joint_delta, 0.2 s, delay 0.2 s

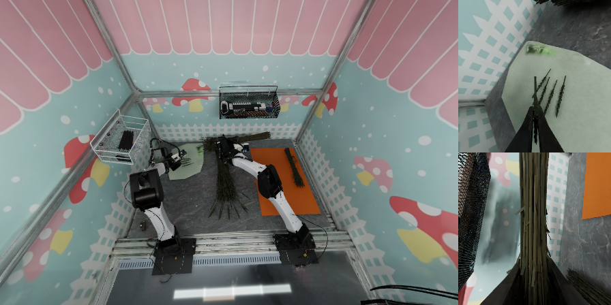R joints 40 144 128 -13 69 102, 563 -42 196, 83 -53 -18, -28 -13 -95, 38. L joints 14 112 70 -3 28 64, 501 349 84, 72 -30 -63, -66 -58 -48, 6. Camera -126 55 884, 65 -4 -76, -5 -100 2

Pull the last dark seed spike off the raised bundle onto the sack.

R466326303467347452462 L500500500500500500534
